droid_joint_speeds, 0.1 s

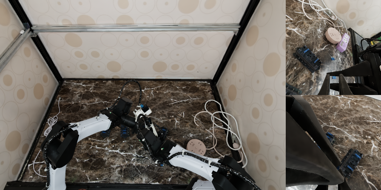R joints 50 75 39 -16 31 23, 275 -120 116, 73 6 -68, 20 -97 13, 16. L joints -39 117 79 -10 54 3, 290 -110 141, -21 -88 -43, -82 -8 56, 15. Camera -100 -74 929, 62 -1 -79, -2 -100 -1

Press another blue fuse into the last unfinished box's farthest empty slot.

[0.00, 0.00, 0.00, 0.00, 0.00, 0.00, 0.90, 0.02, 0.02, 0.04, -0.08, 0.05, 0.06, 0.83]
